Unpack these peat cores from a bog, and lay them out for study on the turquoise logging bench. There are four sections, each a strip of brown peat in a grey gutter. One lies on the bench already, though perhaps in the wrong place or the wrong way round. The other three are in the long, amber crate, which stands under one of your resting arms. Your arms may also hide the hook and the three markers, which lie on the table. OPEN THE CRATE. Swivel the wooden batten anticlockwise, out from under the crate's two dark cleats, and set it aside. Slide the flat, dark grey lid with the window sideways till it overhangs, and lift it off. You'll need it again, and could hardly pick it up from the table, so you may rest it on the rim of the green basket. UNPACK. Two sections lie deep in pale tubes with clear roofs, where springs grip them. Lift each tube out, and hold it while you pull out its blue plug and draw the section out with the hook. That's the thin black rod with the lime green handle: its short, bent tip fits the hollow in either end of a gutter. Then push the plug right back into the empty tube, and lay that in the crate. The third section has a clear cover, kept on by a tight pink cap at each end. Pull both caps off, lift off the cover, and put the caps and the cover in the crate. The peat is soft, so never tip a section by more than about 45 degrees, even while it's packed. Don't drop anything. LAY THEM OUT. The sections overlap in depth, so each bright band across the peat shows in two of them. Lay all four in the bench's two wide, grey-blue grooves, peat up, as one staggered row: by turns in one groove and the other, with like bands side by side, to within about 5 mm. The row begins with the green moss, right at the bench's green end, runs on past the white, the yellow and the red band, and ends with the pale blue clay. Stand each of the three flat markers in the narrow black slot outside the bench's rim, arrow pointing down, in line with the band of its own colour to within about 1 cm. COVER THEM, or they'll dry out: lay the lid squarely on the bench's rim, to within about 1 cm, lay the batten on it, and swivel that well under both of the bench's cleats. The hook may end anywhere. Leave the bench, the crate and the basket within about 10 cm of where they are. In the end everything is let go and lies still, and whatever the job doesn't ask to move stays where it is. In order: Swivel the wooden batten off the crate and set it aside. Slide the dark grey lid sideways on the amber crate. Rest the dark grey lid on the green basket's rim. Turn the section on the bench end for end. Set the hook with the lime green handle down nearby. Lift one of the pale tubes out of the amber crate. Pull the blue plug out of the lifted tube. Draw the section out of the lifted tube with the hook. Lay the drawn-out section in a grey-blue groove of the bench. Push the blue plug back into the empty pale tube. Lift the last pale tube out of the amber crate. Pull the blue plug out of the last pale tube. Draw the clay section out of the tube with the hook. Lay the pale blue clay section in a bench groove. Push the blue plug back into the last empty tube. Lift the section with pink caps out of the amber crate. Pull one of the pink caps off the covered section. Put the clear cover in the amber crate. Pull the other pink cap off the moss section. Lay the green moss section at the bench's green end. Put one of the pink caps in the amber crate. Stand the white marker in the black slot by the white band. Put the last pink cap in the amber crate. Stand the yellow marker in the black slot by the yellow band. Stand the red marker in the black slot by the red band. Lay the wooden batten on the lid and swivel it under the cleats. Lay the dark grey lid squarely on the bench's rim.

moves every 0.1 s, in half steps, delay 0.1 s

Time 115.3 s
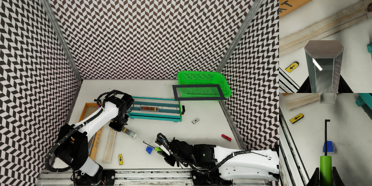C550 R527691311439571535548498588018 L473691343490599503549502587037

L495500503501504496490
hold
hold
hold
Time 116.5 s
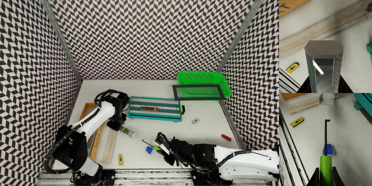C550 R525689312437569536548498588018 L471691343496600502551500586037

R498472501
R502480500
R504482499
R504480499
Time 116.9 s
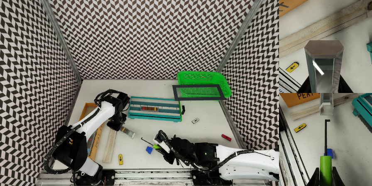C550 R524684313435566537548499587018 L472691343496600502551500586037

R504482499
R504488499
R506494499
R506496499
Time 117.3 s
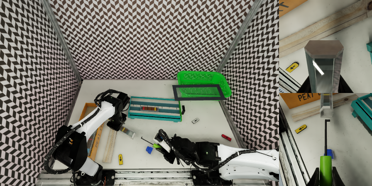C550 R524682313435567537548499587018 L472691343496600502551500586037

R504494499
R502494499
R502494500
R500498500
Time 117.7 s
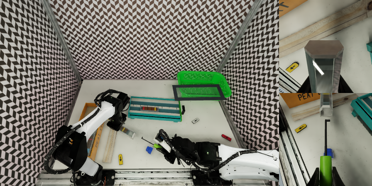C550 R525682312435567537548499587018 L472691343496600502551500586037

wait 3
R500502500493500503490
R500504498488500507490
R501506494474500514490
R502510492464500520490
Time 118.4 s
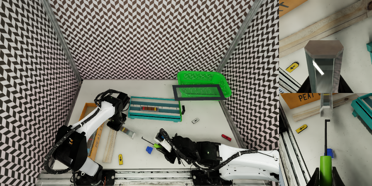C550 R525682313434566536549501587018 L472691343496600502551500586037

R503518488458498523490
R500526482453494524490
R497526477451492525490
R496520474450492529490
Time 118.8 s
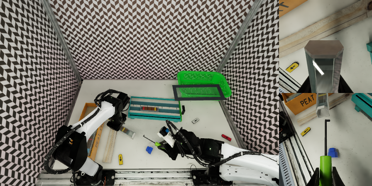C550 R527682314429565527551522583018 L472691343496600502551500586037

R494516474450492531490
R494512474450490531490
R492510473451490532490
R492510473451490534490
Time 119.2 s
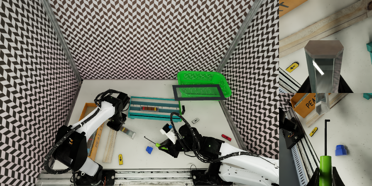C550 R527685314421559514548546575018 L472691343496600502551500586037

R494512472450490531490
R496512474450490531490
R494508474451490532490 L512500493
R496506474453490532490 L524500487
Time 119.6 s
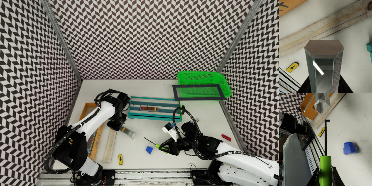C550 R528686314413550502541568561018 L472691343496600502551500586037

R493502476461490528490 L531500483
R494498480470490524490 L531500483
R494496482479490520490 L524500483
R496500483482490516490 L520500486
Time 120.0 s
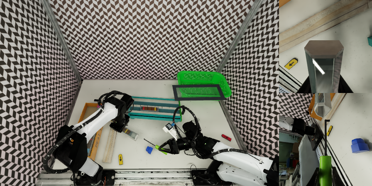C550 R527687313408540494532582548018 L476691341497600502553500585037

R498504483485492513490 L517500488
R500506484488492509490 L510500492
R497506487490494506490 L503500495
R494508492493494504490
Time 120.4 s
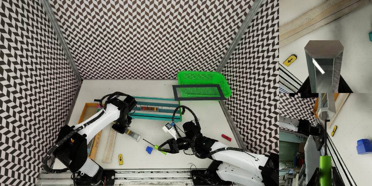C550 R526686313406534491527585544018 L479691339497600502552500585037

R491510496493494504490
R494508492495494503490
R496502491497494505490
R498498489499494506490
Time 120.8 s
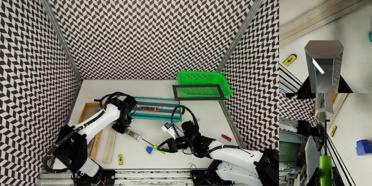C550 R525688313407534491527587542018 L479691339497600502551499586037

R498498491497496503490
R501502488497494503490
R500502490497494503490
R500504490
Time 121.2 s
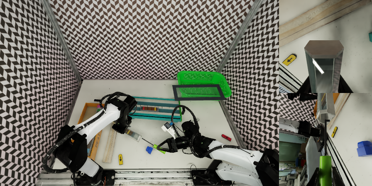C550 R525687313406533490526587543018 L479691339497600502551499586037

R502506490
R502506492
R503506495
R502504499
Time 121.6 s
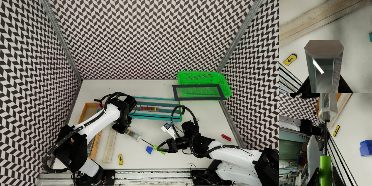C550 R525687313406532488524587542018 L479691339497600502551500586037

R502504499
hold
hold
hold
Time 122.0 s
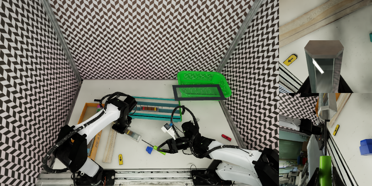C550 R525687312406532488524588542018 L479691339496600502551500586037

hold
R499496504500498498490 L502500500
R499494506502496499490 L504500499
R497494503502494499490 L512500494
R497490505504496499490 L516500492
R497488505 L523500489
R497488505 L526500487
